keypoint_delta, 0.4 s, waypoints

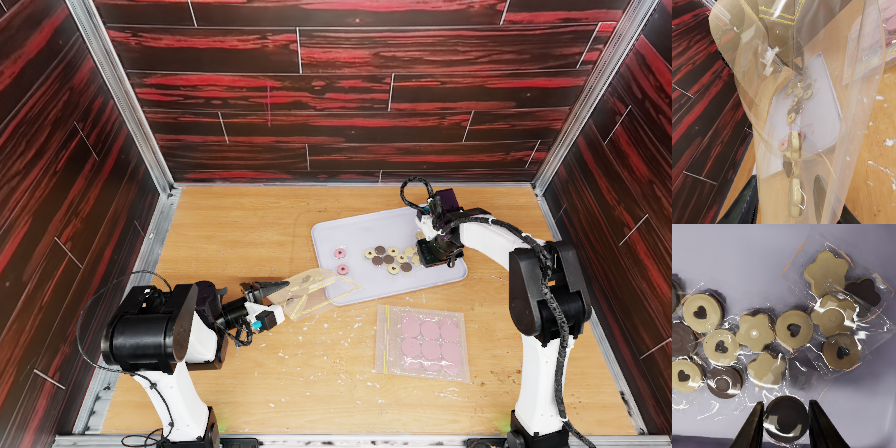R 239 857 570, -10 96 28, 96 2 28, 29. L -112 792 436, 88 10 47, 25 76 -61, 36. Camera 899, 0 78 63, 100 0 0

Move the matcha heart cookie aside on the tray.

R503517495507497519500494513 L500500500499497503501503497
